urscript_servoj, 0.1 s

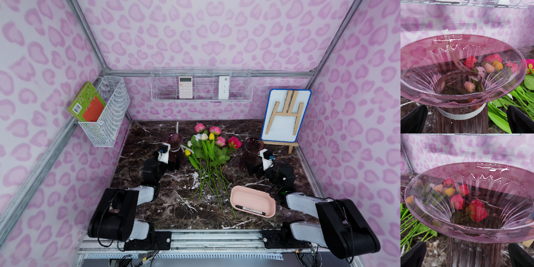R joints 8 74 12 51 -19 -2, 333 -203 148, 87 44 -19, 45 -89 -2, 93. L joints -7 83 19 55 16 3, 374 211 155, 91 -39 -16, -39 -92 0, 93. Camera -103 68 885, 63 0 -77, -1 -100 -1
servoj([0.1327, 1.2983, 0.2171, 0.8910, -0.3329, -0.0351]) # right
rq_move(0) # right
servoj([-0.1138, 1.4490, 0.3358, 0.9549, 0.2848, 0.0492]) # left
rq_move(0) # left

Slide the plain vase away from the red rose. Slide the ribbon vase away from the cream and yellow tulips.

servoj([0.1610, 1.4082, 0.2998, 0.9748, -0.2695, -0.0249]) # right
servoj([-0.1353, 1.5357, 0.4293, 0.9791, 0.2388, 0.0359]) # left
